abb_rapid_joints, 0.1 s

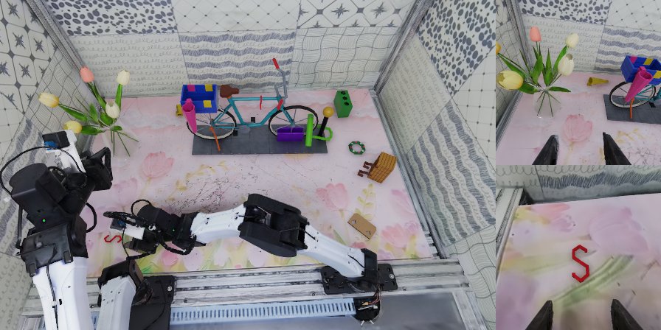R joints 74 144 101 12 -6 -5, 147 342 38, 10 86 -51, 99 -12 0, 47. L joints 18 33 45 -29 18 0, 257 335 312, 95 -3 -30, 1 -99 12, 36. Camera -117 2 858, 51 -2 -86, -5 -100 -1
T_ROB_R: MoveAbsJ [74.3,143.8,101.4,12.1,-6.2,-4.8], vmax, fine, tool0;
T_ROB_R: g_MoveTo 46.8;
T_ROB_L: MoveAbsJ [17.6,33.0,45.0,-29.3,18.4,-0.3], vmax, fine, tool0;
T_ROB_L: g_MoveTo 36.4;

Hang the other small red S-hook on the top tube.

T_ROB_R: MoveAbsJ [74.3,145.7,103.9,11.8,-6.7,-5.0], vmax, fine, tool0;
T_ROB_L: g_MoveTo 37.4;
